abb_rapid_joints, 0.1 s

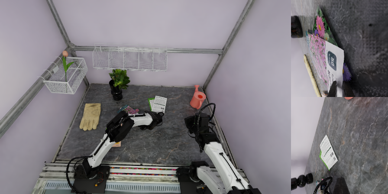R joints 5 50 32 -20 0 70, 294 -280 157, 80 6 -60, -54 -39 -75, 0. L joints -52 136 97 -60 -53 -11, 359 67 16, 56 58 -60, -43 -41 -80, 7. Camera -127 2 867, 65 0 -76, 2 -100 2
T_ROB_R: MoveAbsJ [5.0,50.0,32.3,-19.8,-0.2,69.8], vmax, fine, tool0;
T_ROB_R: g_MoveTo 0.0;
T_ROB_L: MoveAbsJ [-51.6,136.0,97.1,-59.8,-53.4,-10.5], vmax, fine, tool0;
T_ROB_L: g_MoveTo 7.4;

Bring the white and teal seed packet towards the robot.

T_ROB_L: MoveAbsJ [-51.6,135.6,97.7,-62.2,-53.7,-12.4], vmax, fine, tool0;
T_ROB_L: g_MoveTo 0.0;
